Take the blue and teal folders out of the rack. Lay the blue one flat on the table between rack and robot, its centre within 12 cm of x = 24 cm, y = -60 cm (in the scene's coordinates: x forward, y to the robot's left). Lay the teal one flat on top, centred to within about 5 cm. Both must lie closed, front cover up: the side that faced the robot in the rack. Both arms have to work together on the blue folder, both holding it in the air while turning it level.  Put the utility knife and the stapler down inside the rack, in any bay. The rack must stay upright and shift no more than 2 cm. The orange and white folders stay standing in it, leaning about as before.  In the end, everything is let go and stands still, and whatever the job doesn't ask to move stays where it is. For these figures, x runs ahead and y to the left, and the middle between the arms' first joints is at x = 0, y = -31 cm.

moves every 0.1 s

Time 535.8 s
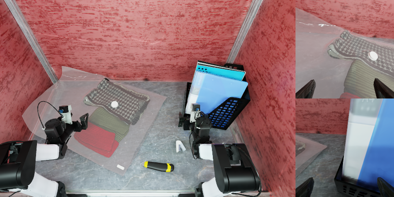C550 R559690384494527596600497508095 L412692383518525595597482486096

R500491488501497500500 L513494502500503500500
R500483475501494501500 L527489504501506499500
R501475465502491501500 L538482506502508498500
R499480473501492501500 L528480507503506499500
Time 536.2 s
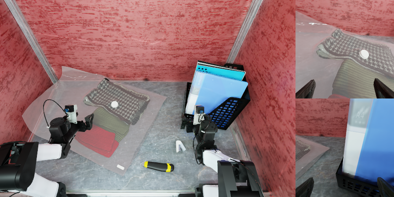C550 R560685378491524597599497510095 L420691383525526593596481480096

R492488473499489501485 L527479508504505498500
R487495470496486501485 L531481508503505498500
R485492464497484501492 L540481508503508498500
R487493474498487501500 L528483507502505498500
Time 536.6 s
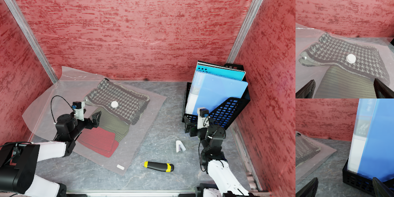C550 R558675368480518596598497521081 L432686384534523591593481470096

R481498478497485501478 L526485508502505498500
R477502479495484502478 L530488508502505498500
R474498477496482502489 L541486509502508497500
R480494482499486502500 L530491508502505498500
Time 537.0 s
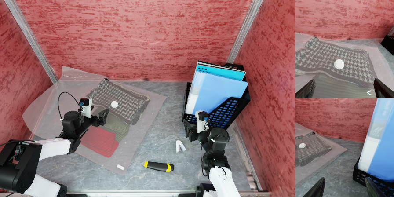C550 R552672362466519592594499534060 L443682386542521588590480462096

R480490480500486502500 L529493508501505497487
R479485476500485502500 L531494508501506497487
R477480471501483502500 L541491510502508497493
R482480478502487501500 L531490508503506497500
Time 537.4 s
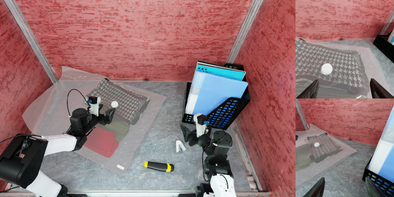C550 R547668355454516587589500546060 L454682387549520585587478455084

R488488488500491501500 L531491508503506497492
R494498495498495500500 L534492508503506497492
R497499498498497500500 L544490510504509496500
R499496499 L532489508505506496500
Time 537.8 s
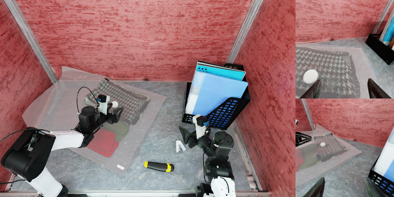C550 R545668352450517585586501551060 L465682389556520580582477448076

R499494500 L532489508505506496491
R500494500 L535489508505507495491
R500495500 L546489509505510495495
R500498500 L534489507505508496500
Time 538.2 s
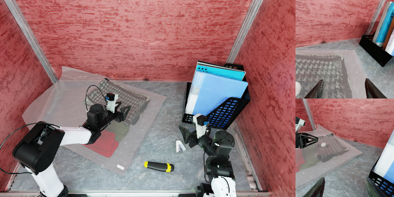C550 R544666352449516584586501552060 L476682391562517576578476442067

L534490506505508496492
L537491506505509495492
L548492507505511494500
L537493503504509495500
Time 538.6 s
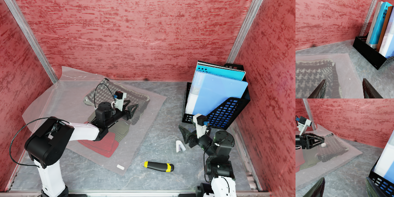C550 R544666352449516584586501552060 L487682393568514572573476436060

L536493503504509495492
L538492504504510495492
L548493506504512494500
L537495502503510495500
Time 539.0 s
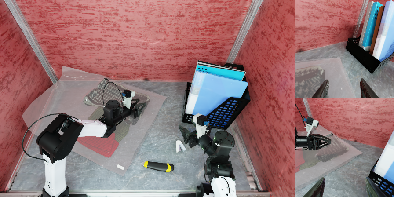C550 R544666352449516584586501552060 L498681395574510566566475429052

L536496501503510496500
L538496502504510495500
L548495504504512495500
L537497500503510496500
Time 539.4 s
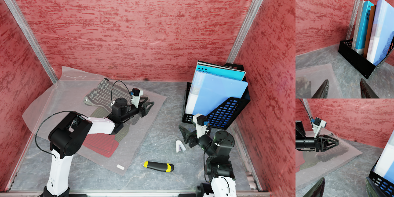C550 R544666352449516584586501552060 L509681397580506559559475423052

L536498499502510496500
L538499501502511496500
L547501504502512496500
L536505499501510497500
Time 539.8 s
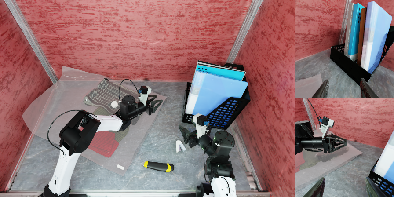C550 R544666352449516584586501552060 L521679399585500552551476417052

L536507497500510498500
L538506499500511498500
L546504503501512497500
L535506499500510499500
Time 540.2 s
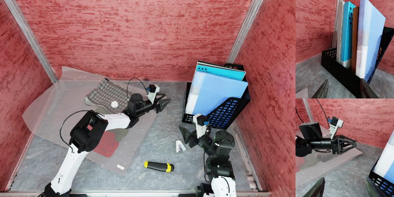C550 R544666352449516584586501552060 L530678400589496546544477413052

L534509496499510500500
L533510497498510500500
L536508499499509499500
L532511497499509500500
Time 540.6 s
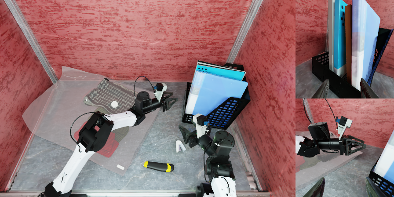C550 R544666352449516584586501552060 L542677401592492538535478409052

L523513495498507501500
L519514495497505501500
L516514495497503501500
L517512496498503501500
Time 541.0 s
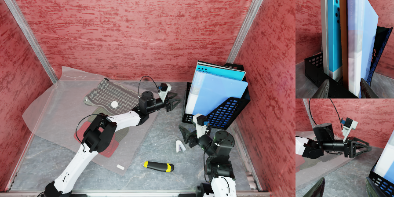C550 R544666352449516584586501552060 L547678400594493534532477408052

L516512495498502501500
L515512496
L513512497
L513512497
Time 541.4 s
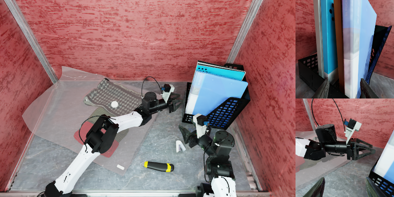C550 R544666352449516584586501552060 L550679399594493532530477407052

L512512498
L509511499
L506510500
L504510500
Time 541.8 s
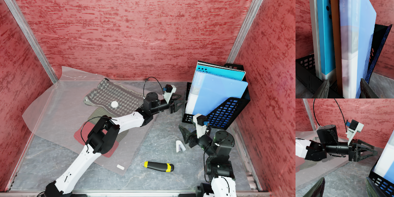C550 R544666352449516584586501552060 L552679399595493532530477407052

L504509500
L504509500
L504509500
L503508500
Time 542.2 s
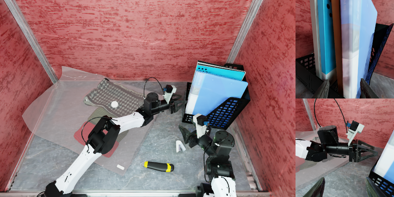C550 R544666352449516584586501552060 L553681399594494532530477408052

L502506500
hold
L500498500
L500497500
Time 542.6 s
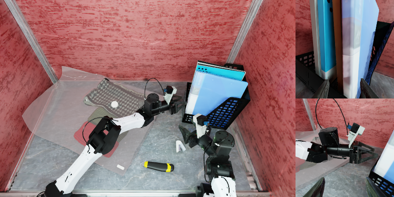C550 R544666352449516584586501552060 L553682399594494532530476408052

L500498500
L500498500
L500498500
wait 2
L510500499499499502500
L520501499498498504500
L526503497498498504500
L527510494498499504500
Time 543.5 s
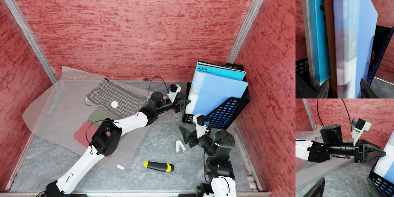C550 R544666352449516584586501552060 L559678398594493533530476408052

L519522493499499504495
L511529496500498504495
L504531496502498504492
L503528493505499502494
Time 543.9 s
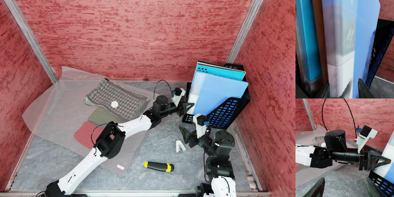C550 R544666352449516584586501552060 L563683396594495534532476408044

L501518494505499501500
L501514494504500501500
L501510495503501501500
L501509496503501501500
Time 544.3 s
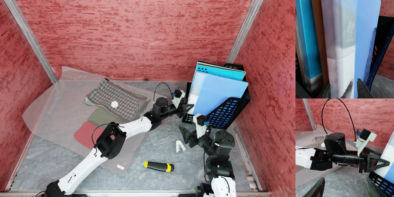C550 R544666352449516584586501552060 L563685396593494535533478408042

L501509495503501501495
L501509495503501501495
L501508496502501501490
L502506496501501501490
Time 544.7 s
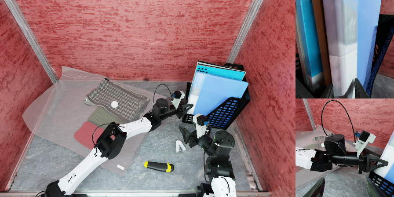C550 R544666352449516584586501552060 L563686396593494536534480408034

L502504496500502501490
L502504497500501501490
L501504499500501501495
L501505500500500501490
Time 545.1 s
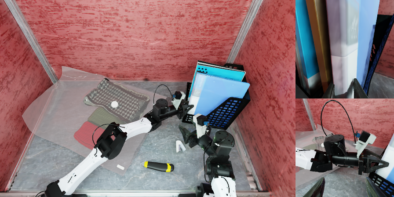C550 R544666352449516584586501552060 L564686395594493534532480407031

L500505501499499501495
L500505502499499501495
L499505502499499502495
L499505502499499502505
L499505502
L499505502
L498496503
L496486503
L494478504
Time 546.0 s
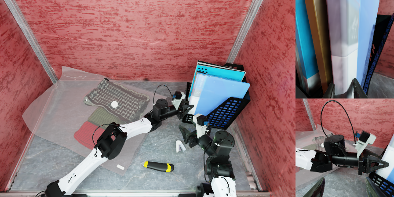C550 R544666352449516584586501552060 L564686394594493533531481407030

L493469504
L492461505
L492452506
L492443506
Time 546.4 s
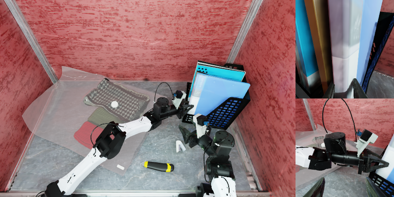C550 R544666352449516584586501552060 L564686394594499533532479408030

L492434505503499496500
L493425504504499495500
L493425504505499493500
L492426504506499492500
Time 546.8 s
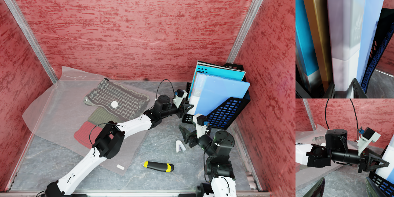C550 R544666352449516584586501552060 L564686394594505533534477409030

L492426505507499490500
L492426505507499490500
L492426504507499489500
L492426504508499489500
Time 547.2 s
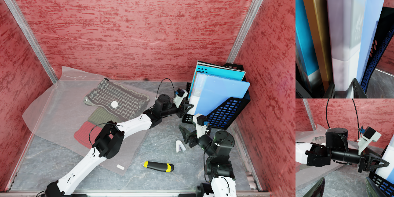C550 R544666352449516584586501552060 L564686394594507533534477409030

L494427502508500488500
L495420501508500488500
L495426501508500488500
L496429500507500489505
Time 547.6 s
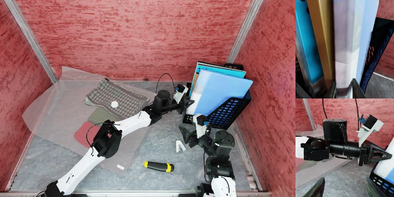C550 R544666352449516584586501552060 L563676395594504535534479409026

L497433498506500490500
L498451497504502493505
L500477495501503497500
L502504496498503501505
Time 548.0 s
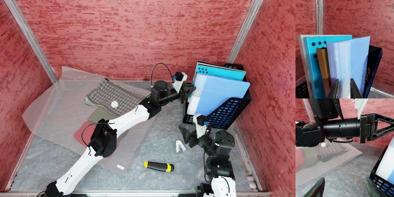C550 R544666352449516584586501552060 L560653396593489536534484407020

L504526498495503504500
L505533499494502505505
L505534499494502505500
L505533500494502505505
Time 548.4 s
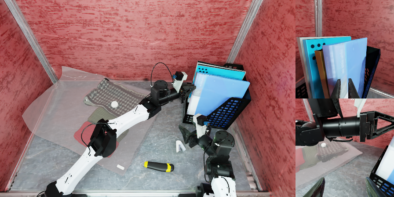C550 R544666352449516584586501552060 L561653396593490535533483407014

L504530501495501504500
L504525501496501504505
L503524502496500503500
L503521502497500503505
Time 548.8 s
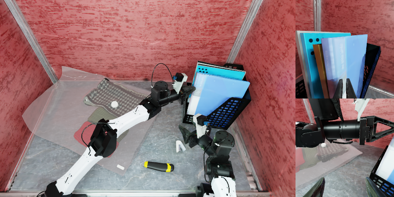C550 R544666352449516584586501552060 L561656396594492534533482407008

L502517502498500502500
L502512501499500502505
L501504500
L500498500500500500505
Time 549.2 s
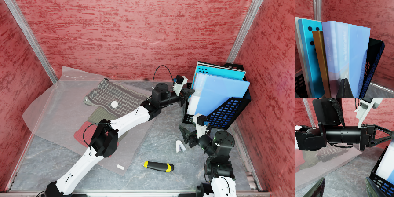C550 R544666352449516584586501552060 L562661396594495535533480408002

L500496499
L500495499501500499505
L500495499
L500495499
L500496499
L500496500
L500496499
L500496499
L490500501501500499514
L481505503500500499506
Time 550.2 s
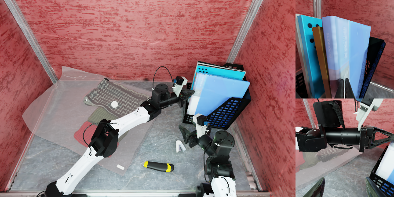C550 R544666352449516584586501552060 L561662396594495535533480408005

L484511503499502500521
L491496503501504496518
L494474506504503493512
L497482505503504494521
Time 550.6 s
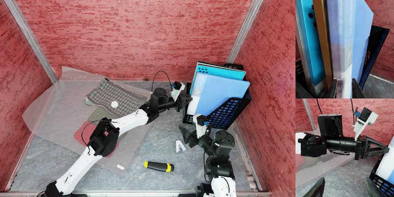C550 R544666352449516584586501552060 L560672395595500531530477408031

L500494505502504496521
L501508505500504498511
L500515506
L499516505
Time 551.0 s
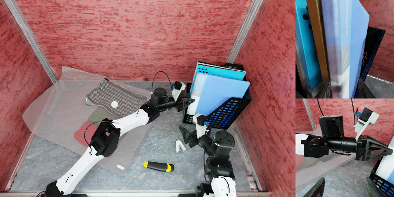C550 R544666352449516584586501552060 L561673394596498527526477406046

L498509505
L498505504
L498506504
L499510503
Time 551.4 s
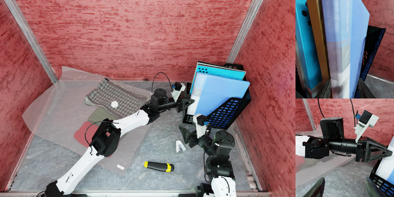C550 R544666352449516584586501552060 L561673394596497527526477406046

L499515502
L499516502
L499514503
L499511503
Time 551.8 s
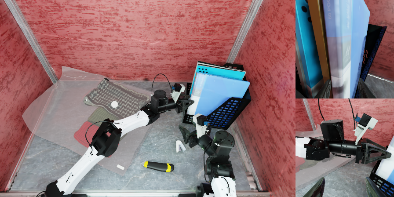C550 R544666352449516584586501552060 L561675394596497527526477406046

L498509504
L498507504
L498507504
L499507502
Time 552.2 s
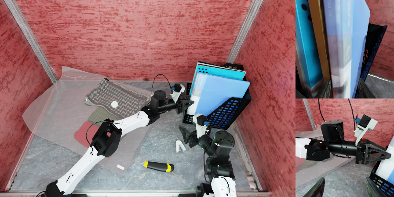C550 R544666352449516584586501552060 L561676394596497527526477406046

L499505502
L499503501
L499501502
hold
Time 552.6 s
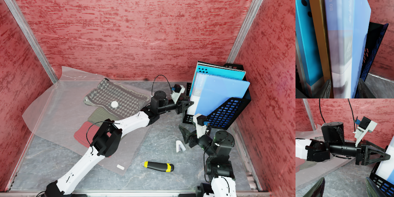C550 R544666352449516584586501552060 L561677394596497527526477406046

hold
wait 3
L501500501499500500500
L503500502
L504502500
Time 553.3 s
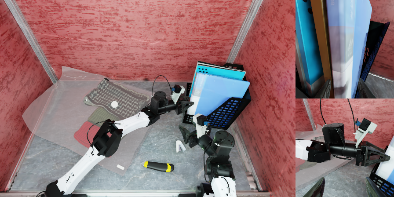C550 R544666352449516584586501552060 L562679395596497527526476406046

L505503499
L505504497
L506503495
L505501493
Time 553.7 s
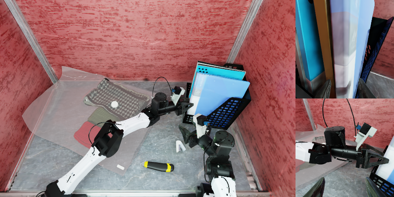C550 R544666352449516584586501552060 L562682395596498527526475407046

L504499492
L503497493
L503498492
L504494490
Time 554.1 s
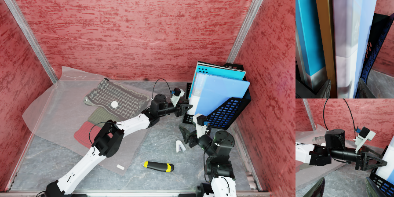C550 R544666352449516584586501552060 L561686395596500527526475407046

L504491490
L505488488502500497500
L506483487503501496500
L506480488503501496500
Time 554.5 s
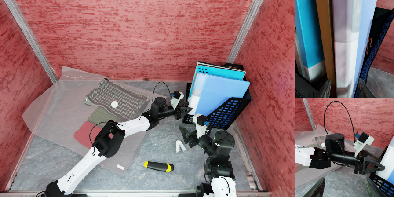C550 R544666352449516584586501552060 L561690393596501527527474407046

L506476490503500497500
L505475492503500497500
L504476493502500497500
L504475493503500497500
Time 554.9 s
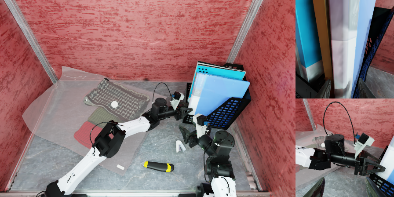C550 R544666352449516584586501552060 L562690392596500527526474407046

L504475493503500497500
L504474494503500497500
L503474496503500497500
L501478498502500497500
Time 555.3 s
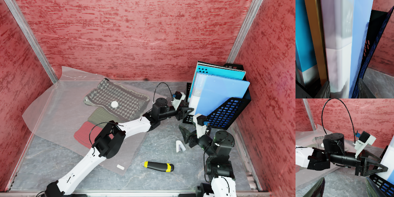C550 R544666352449516584586501552060 L563686391596499528527475407047

L500486499
L500494499
L500499498
L500499498
L501500498
L501500498
hold
L500499498
L500500498
L501500498
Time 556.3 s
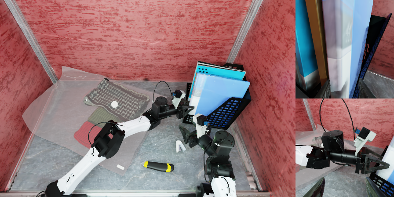C550 R544666352449516584586501552060 L563684392596497529527475407047

hold
hold
hold
hold
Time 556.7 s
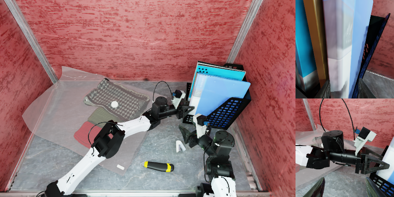C550 R544666352449516584586501552060 L563684391596497528526475407047

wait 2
L502501498502501499500
L504502496504501497500
L506502495507502496500
L508505495508502495500
L510511496508502495500
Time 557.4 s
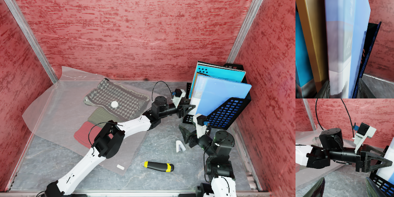C550 R544666352449516584586501552060 L563679390596491526523478405047

L512522496508502496500
L510532497504501500500
L507536499
L505535500499499504500
